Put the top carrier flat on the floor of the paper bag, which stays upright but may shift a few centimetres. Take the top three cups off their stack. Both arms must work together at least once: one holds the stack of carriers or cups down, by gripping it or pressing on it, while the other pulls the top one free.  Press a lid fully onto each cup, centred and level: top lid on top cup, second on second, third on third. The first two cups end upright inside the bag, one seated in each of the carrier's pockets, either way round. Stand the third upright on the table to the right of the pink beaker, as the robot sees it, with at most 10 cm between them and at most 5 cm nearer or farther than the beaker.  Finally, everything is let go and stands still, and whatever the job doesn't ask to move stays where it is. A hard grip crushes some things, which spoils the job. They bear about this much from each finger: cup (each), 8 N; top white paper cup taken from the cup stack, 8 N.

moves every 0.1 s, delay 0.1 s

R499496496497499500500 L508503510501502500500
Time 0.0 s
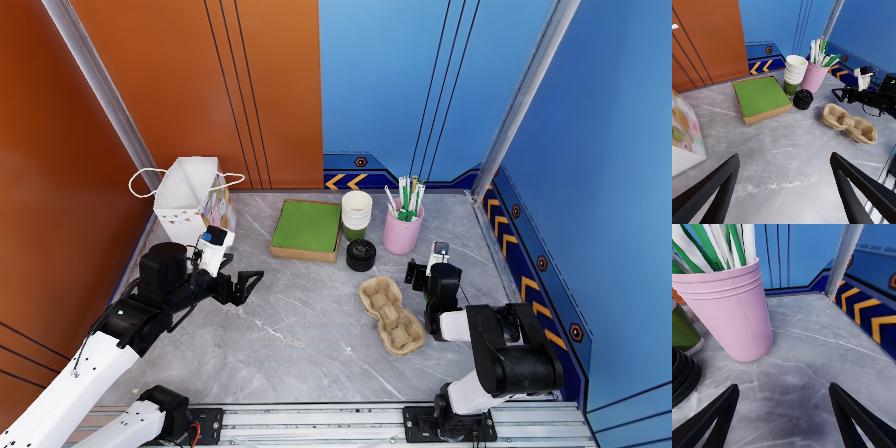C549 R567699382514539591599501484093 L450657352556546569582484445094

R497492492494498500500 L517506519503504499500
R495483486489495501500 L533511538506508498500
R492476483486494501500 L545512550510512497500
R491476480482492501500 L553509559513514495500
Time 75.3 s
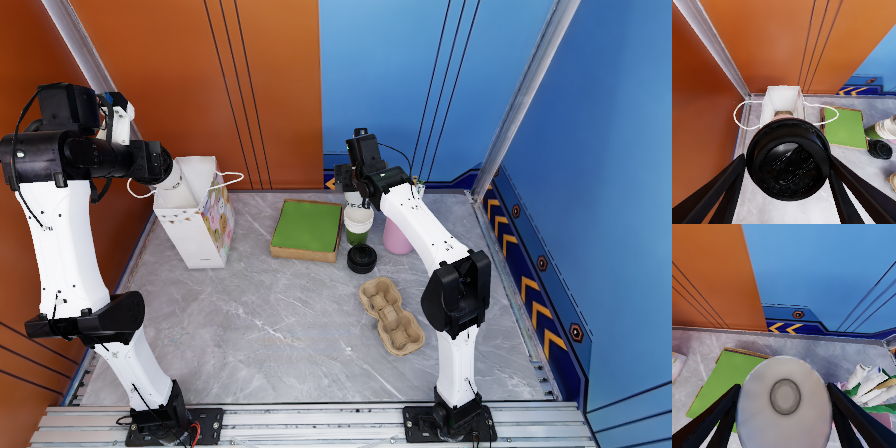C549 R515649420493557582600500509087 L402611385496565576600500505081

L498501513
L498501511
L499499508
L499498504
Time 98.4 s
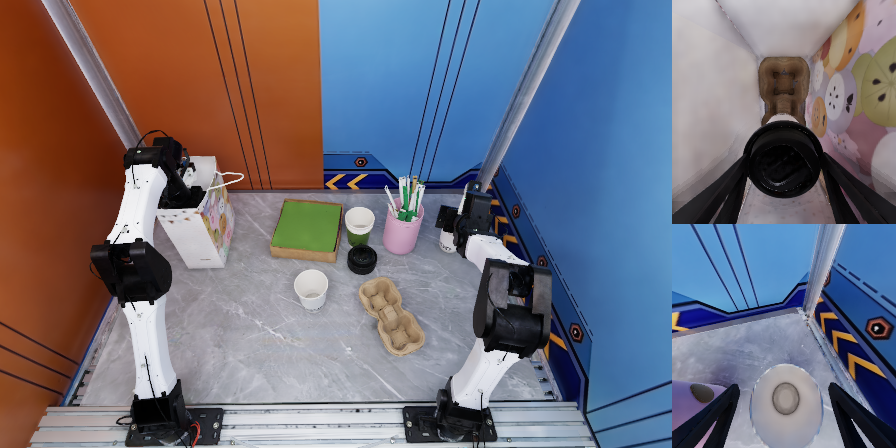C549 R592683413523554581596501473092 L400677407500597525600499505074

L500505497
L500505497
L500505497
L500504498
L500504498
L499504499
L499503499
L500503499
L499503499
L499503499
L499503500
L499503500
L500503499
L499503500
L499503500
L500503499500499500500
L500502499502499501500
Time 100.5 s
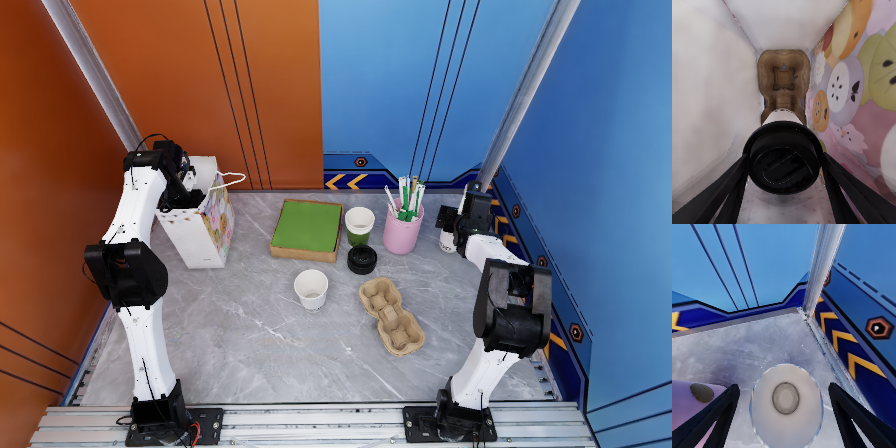C549 R592683413523554581596501473092 L400677404499597525600500505074

L499500506503500500500
L499500505502500500495
L499500505502500500495
L499500506502500500490
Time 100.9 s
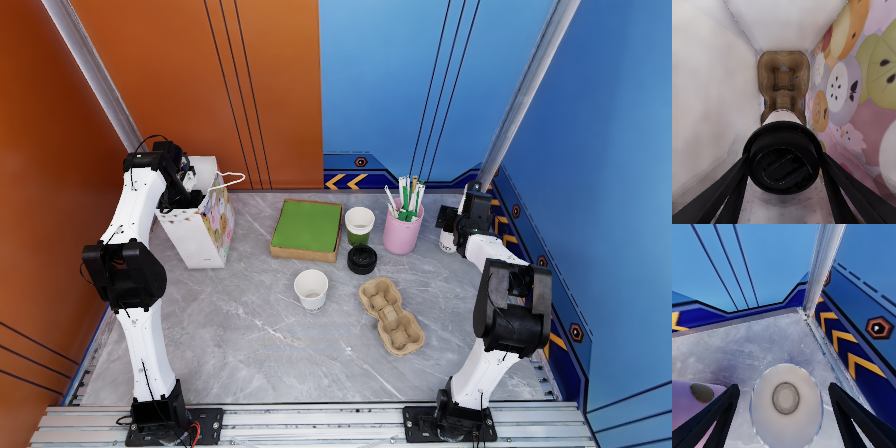C549 R592683413523554581596501473092 L400677404499597525600500505072

L500499506503500499490
L500499506503500499495
L500499506502500499495
L501499505502500499495
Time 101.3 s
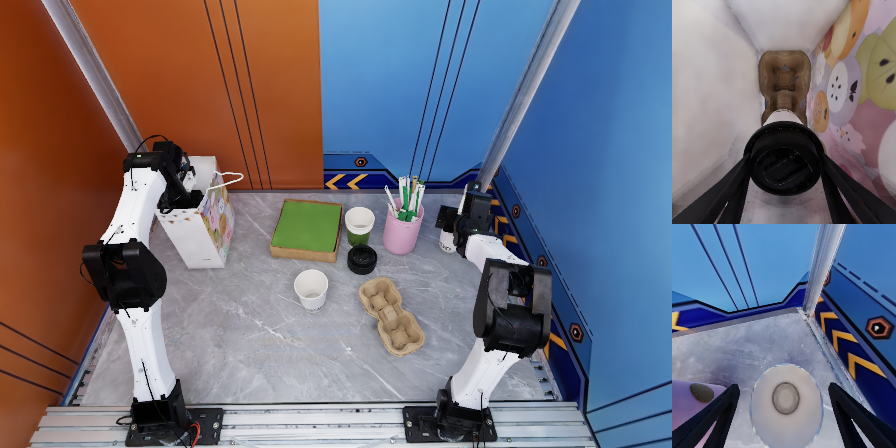C549 R592683413523554581596501473092 L400677404498597525600500505069

L501499505502500499505
L501499505
L501499505
L501497505
L500495505
L500492504
L500489501
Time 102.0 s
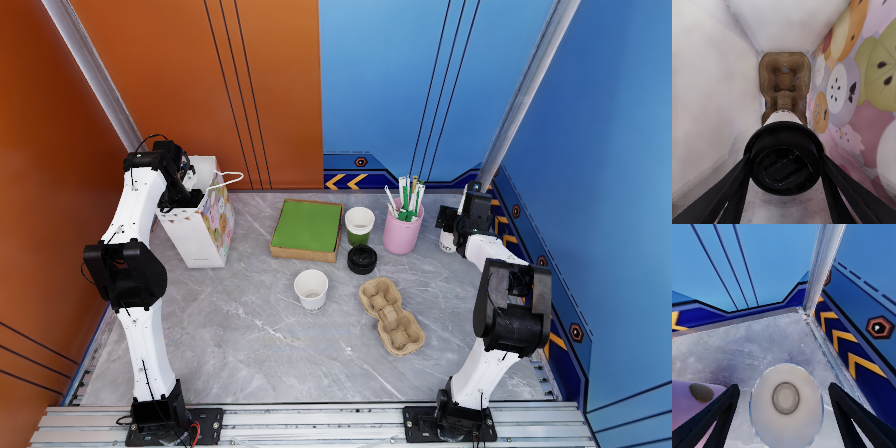C549 R592683413523554581596501473093 L400677405498596526600500505069

L501489497499500500500
L501488494
L502488492498500500500
L501488489497500500500
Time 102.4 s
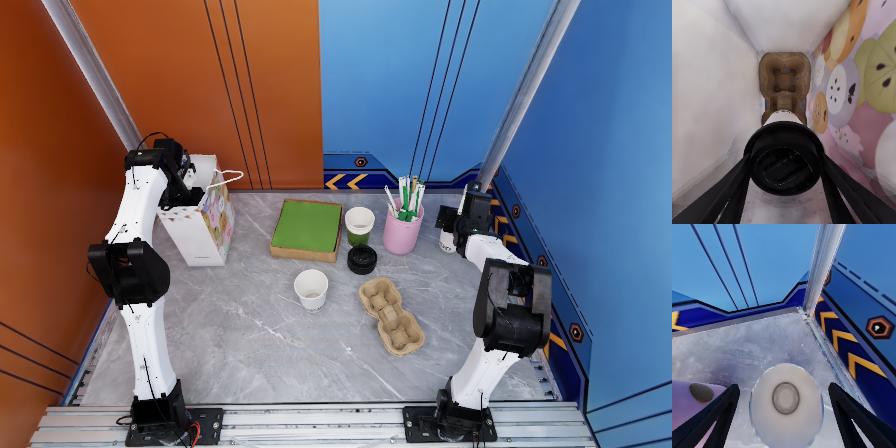C549 R592683413523554581596501473093 L400677407498597526600500505069

L501488489497500500500
L500488487497500500500
L501488487
L501488487497500500500
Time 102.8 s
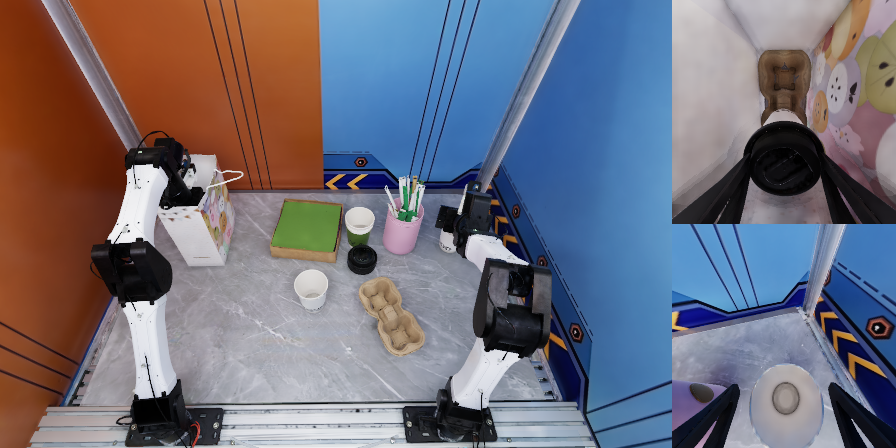C549 R592683413523554581596501473093 L400677406499597524600500505069

L501488488
L501488489
L501487489
L501485491
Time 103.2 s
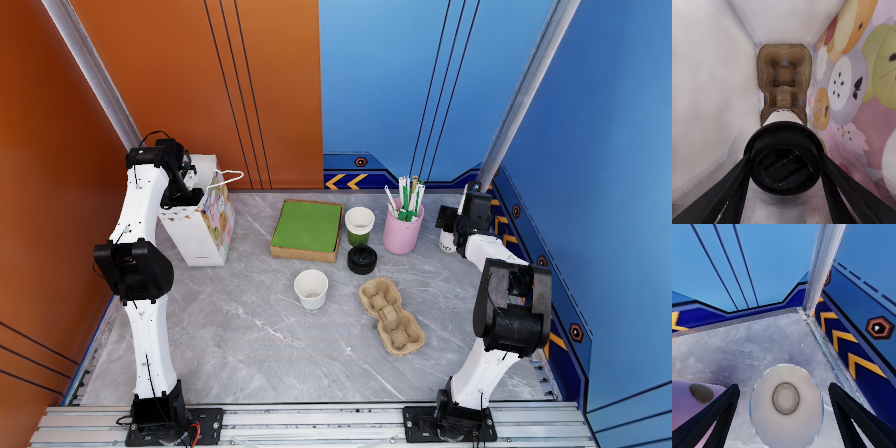C549 R592683413523554581596501473093 L400678405499598521600500505069

L500485493
L500486495
L500491496
L500491498
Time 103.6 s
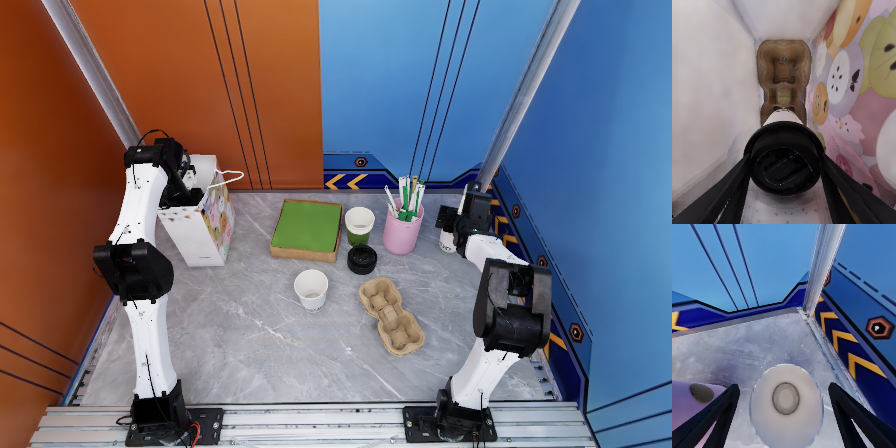C549 R592683413523554581596501473093 L400677404499598519600500505069

L500491498
L500491499
L500492499
L500495500
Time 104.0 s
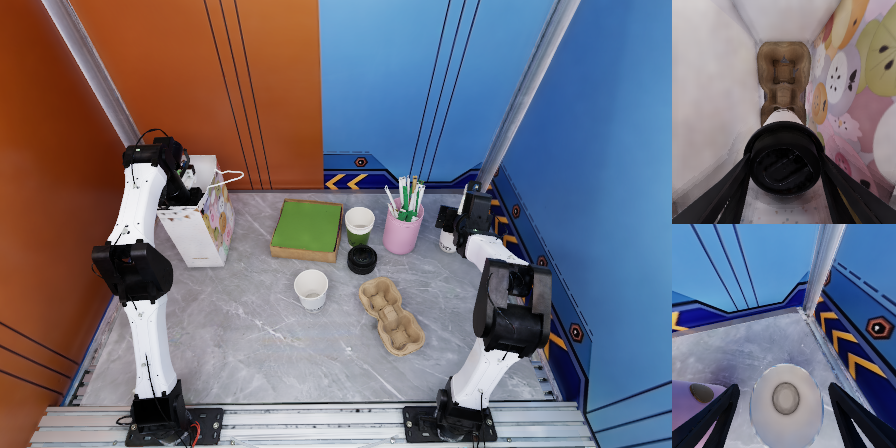C549 R592683413523554581596501473093 L400675403499598520600500505069

hold
hold
L500502501
L500502501
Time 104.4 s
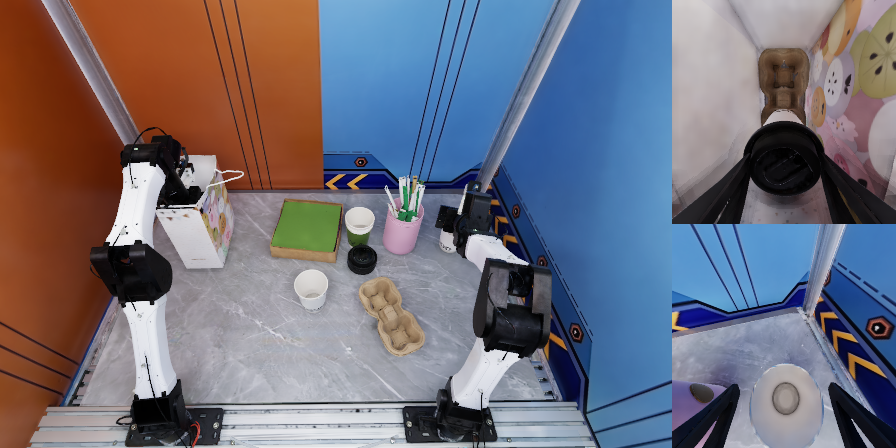C549 R592683413523554581596501473093 L400674403499598521600500505069

L500502501
L500502501
L500502501
L500502501
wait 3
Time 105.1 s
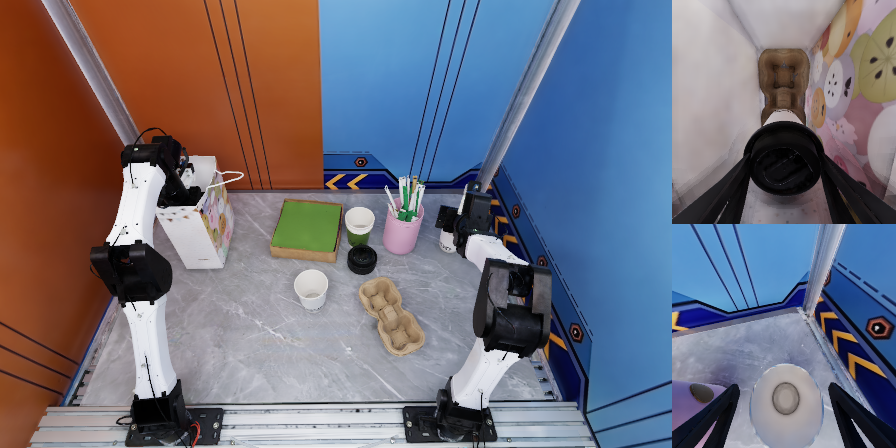C549 R592683413523554581596501473093 L400674403499598521600500505069

hold
hold
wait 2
L500501499
L500502498498500500500
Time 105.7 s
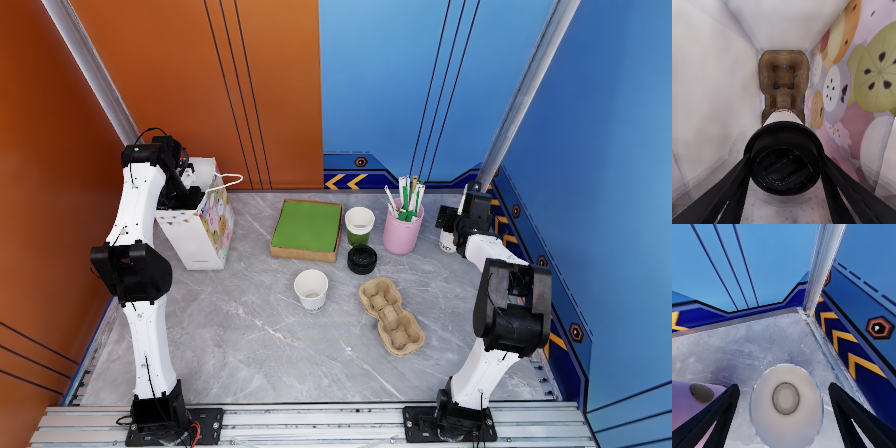C549 R592683413523554581596501473093 L400674403499598521600500505069

L500502498
L500502498498500500500
L500505499
L500506499497500500500
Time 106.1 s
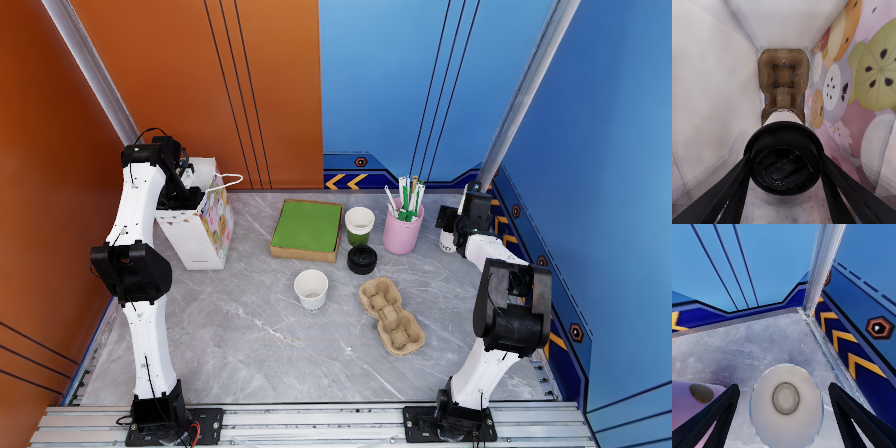C549 R592683413523554581596501473093 L400674403499598521600500505069

L500507501497500500500
L500508502497500500500
L500513503496500499500
L499520502494500499500
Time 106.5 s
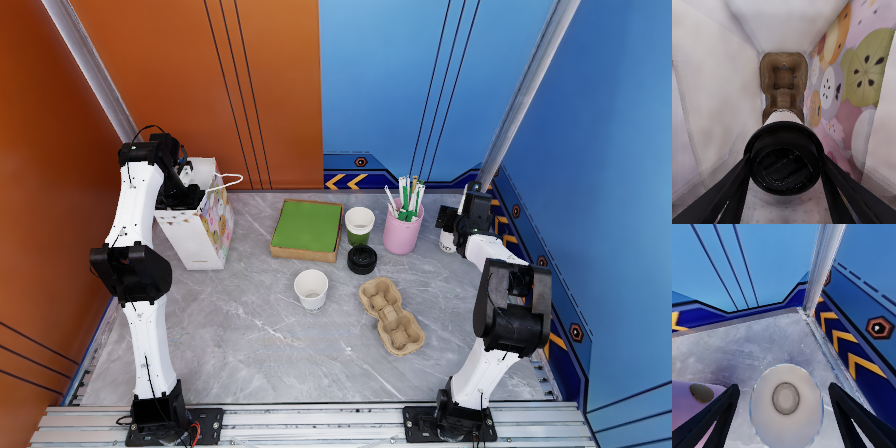C549 R592683413523554581596501473093 L400672403499597523600500505069

L500525502493500499500
L500526502493500500500
L500526502493500500500
L500528502493500500500
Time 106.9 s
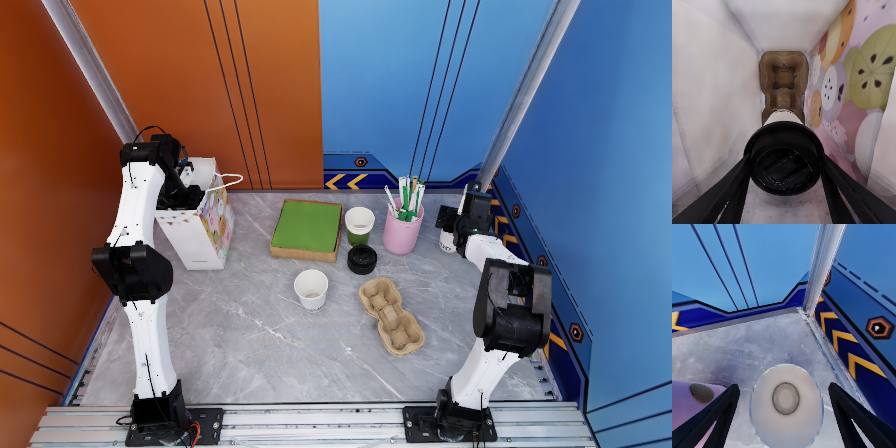C549 R592683413523554581596501473093 L400673403499598521600500505069

L499527503493500499500
L499526503493500499500
L500521503495500500500
L500518502495500500500
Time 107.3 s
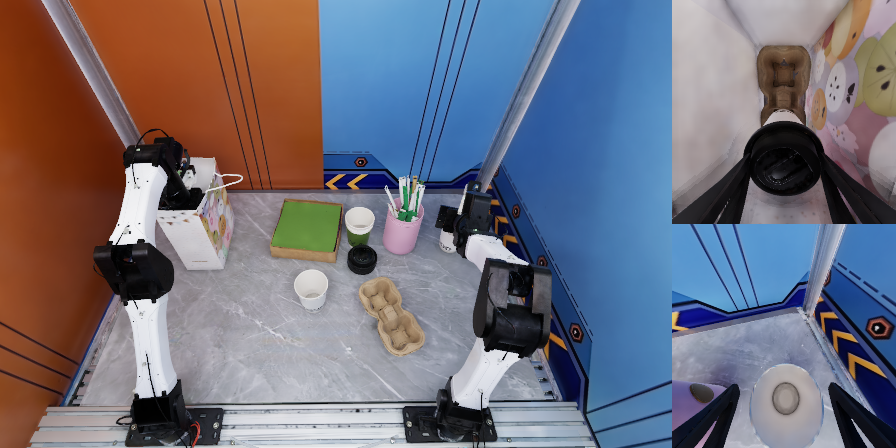C549 R592683413523554581596501473093 L400676403499598519600500505069

L500516502496500500500
L500515502496500500500
L500515502496500500500
L499514501496500500500
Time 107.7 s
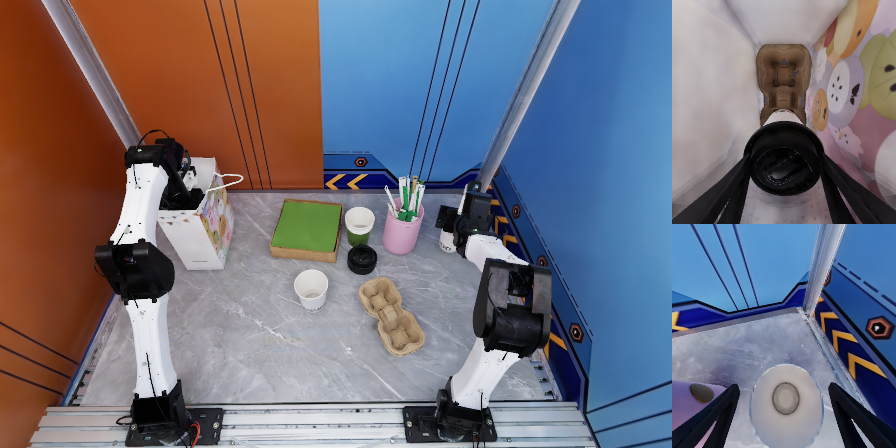C549 R592683413523554581596501473093 L400677403499598518600500505069

L500510500
L500503499
hold
L500497500
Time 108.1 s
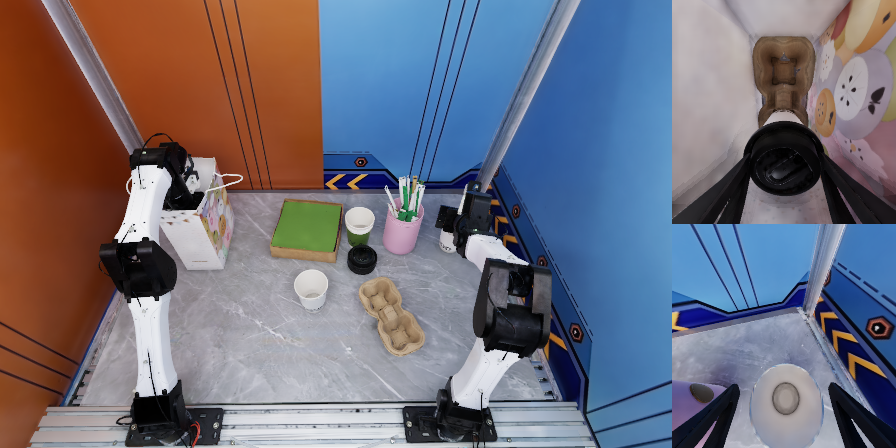C549 R592683413523554581596501473093 L400681404500599514600500505069

hold
hold
L500503499
L500503500
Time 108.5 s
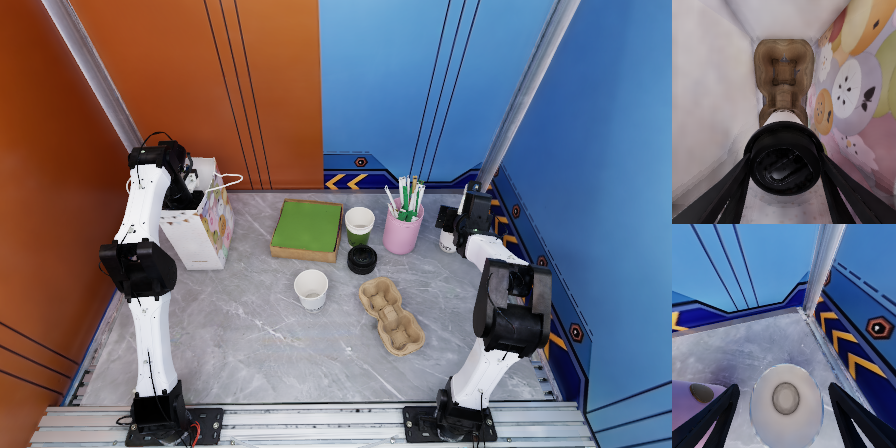C549 R592683413523554581596501473093 L400680404499599515600500505069

L500502500
hold
hold
L500504500
L500506500
